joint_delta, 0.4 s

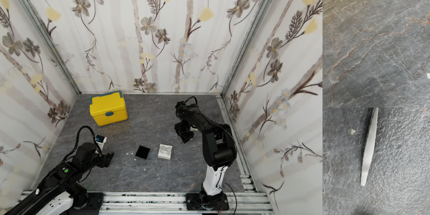R joints 16 106 79 -65 -2 78, 313 -204 82, -6 2 -100, -88 -48 4, 56. L joints -27 36 20 -29 -7 -9, 212 217 102, 67 -21 -71, -30 -95 1, 82. Camera -119 -78 886, 64 0 -77, 1 -100 1

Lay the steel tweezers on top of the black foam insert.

R481487516497523546491 L500500500500500500501
